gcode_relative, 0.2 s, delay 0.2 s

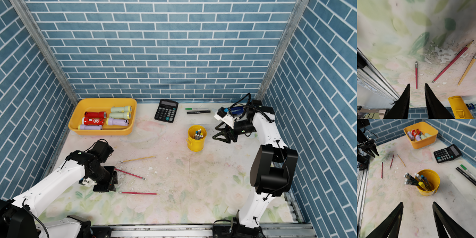R 374 -241 188, 20 78 -60, 93 -35 -14, 57. L 180 205 75, 0 -23 -97, 100 -6 1, 28. Camera -124 -62 888, 64 -1 -77, -1 -100 0

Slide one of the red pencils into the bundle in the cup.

T2 G91 G1 X0.0 Y0.0 Z0.0 A0.0 B0.0 C0.0 S28.4
